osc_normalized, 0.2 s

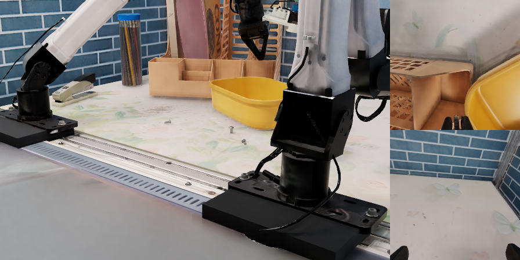R 367 -331 123, 98 -11 -19, -8 -99 15, 94. L 483 63 123, 31 -8 -95, -85 -47 -24, 7. Camera -539 -562 296, 74 60 -30, 63 -78 0

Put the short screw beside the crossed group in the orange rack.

[0.000, 0.000, 0.000, 0.000, 0.000, 0.000, -1.00, 0.056, 0.021, -0.062, 0.000, 0.009, 0.002, 1.00]
